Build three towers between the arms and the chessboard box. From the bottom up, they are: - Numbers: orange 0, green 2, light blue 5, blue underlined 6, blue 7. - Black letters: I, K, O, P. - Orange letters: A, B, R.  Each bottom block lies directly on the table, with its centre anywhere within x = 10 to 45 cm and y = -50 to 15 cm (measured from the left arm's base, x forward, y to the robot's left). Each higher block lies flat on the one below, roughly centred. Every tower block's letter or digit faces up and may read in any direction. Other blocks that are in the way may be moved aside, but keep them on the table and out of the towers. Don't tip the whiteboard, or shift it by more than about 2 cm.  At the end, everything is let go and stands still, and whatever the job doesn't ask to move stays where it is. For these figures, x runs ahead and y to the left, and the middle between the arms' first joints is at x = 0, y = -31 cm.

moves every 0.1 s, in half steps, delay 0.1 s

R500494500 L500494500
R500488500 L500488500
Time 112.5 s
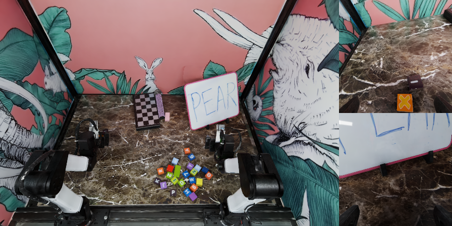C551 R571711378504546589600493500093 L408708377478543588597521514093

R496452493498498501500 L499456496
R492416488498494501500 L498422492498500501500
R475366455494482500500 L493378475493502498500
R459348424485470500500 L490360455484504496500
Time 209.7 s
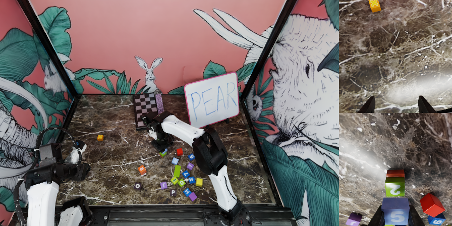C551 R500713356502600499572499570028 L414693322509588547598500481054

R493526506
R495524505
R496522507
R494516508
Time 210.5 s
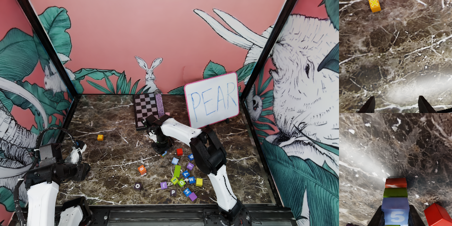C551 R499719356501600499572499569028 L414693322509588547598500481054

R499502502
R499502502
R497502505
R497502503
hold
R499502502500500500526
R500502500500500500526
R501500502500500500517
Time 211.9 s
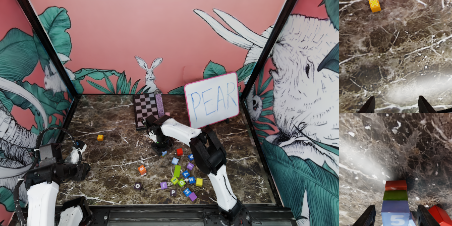C551 R499719356501600500572499569053 L414693322509588547598500481054

R513408503
R552402500502508501500
R592404494502514501500
R646426487502522501491
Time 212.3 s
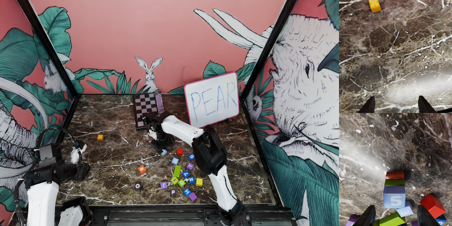C551 R500713356502600499572499569053 L414693322509588547598500481054

R676448485502526501491
R664484486502522501495
R638508495505518505500
R580532505508508506500
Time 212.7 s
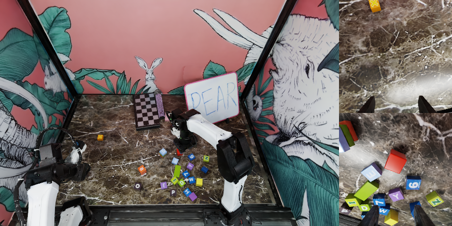C551 R529707352503600496584500554044 L414693322509588547598500481054

R542546509510500506500
R509534516512496507500
R497520519512494507500
R493502521512496507500
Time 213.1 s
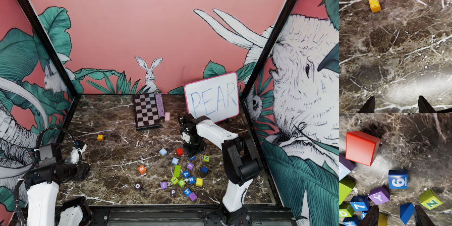C551 R538715351503600495586500551044 L414693322509588547598500481054

R496496516510496506500
R501494510507498502500
R502494506
R502492506
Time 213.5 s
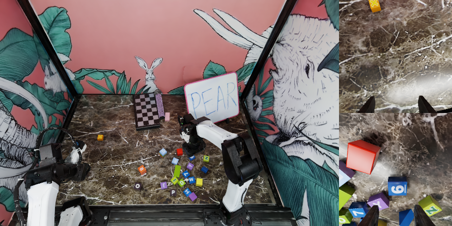C551 R537716352502600498586500552044 L414693322509588547598500481054

R501492504
R503492503
R503492503
R502492501
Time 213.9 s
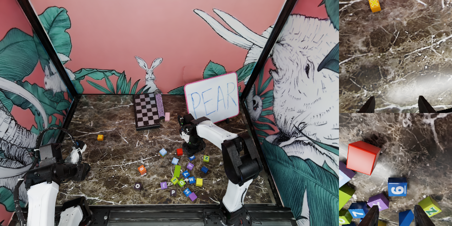C551 R537716353501600499585500552044 L414693322509588547598500481054

R501492502
R501494502
hold
hold
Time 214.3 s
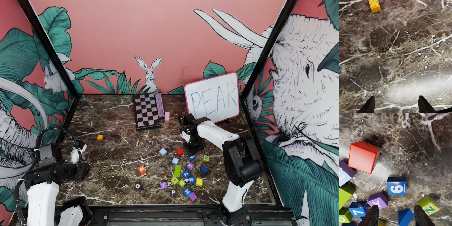C551 R537715353501600500585499553044 L414693322509588547598500481054

hold
R500514500
R501528502498498501500
R501540502
R501548502
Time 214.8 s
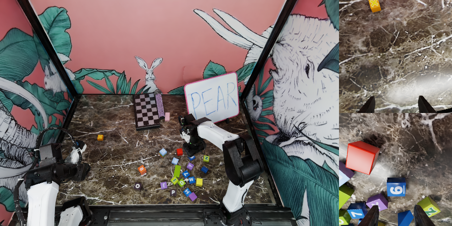C551 R538716353501600500585499553044 L414693322509588547598500481054

R499550502
R498550501
R499544502
R498538501
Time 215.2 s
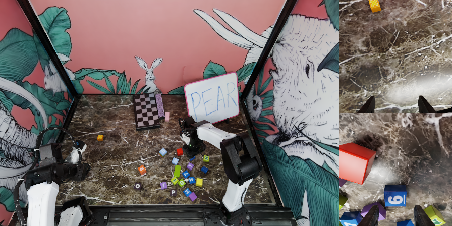C551 R538721353500600501585499553044 L414693322509588547598500481054

R498534501
R499532498
R499528498
R501524496
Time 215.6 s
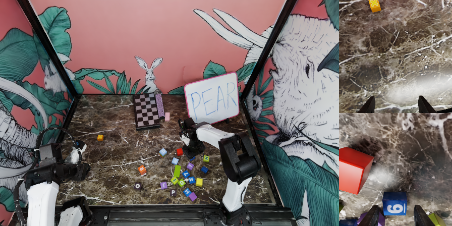C551 R538723354500600502585499553044 L414693322509588547598500481054

R501522496
R501520496
R502520493
R502520493495500497500
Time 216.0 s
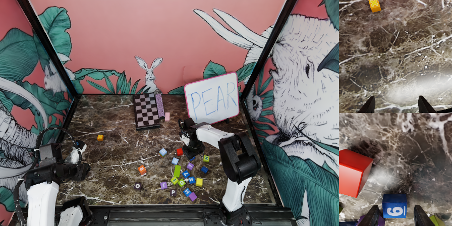C551 R537724354500600502585499553044 L414693322509588547598500481054

R502516493
R501508496
hold
hold
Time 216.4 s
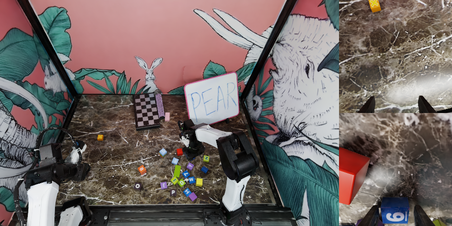C551 R538726353501600500585499553044 L414693322509588547598500481054

hold
R500500500500500500474
R500500500500500500474
R500500500500500500486
R500500500500500500491
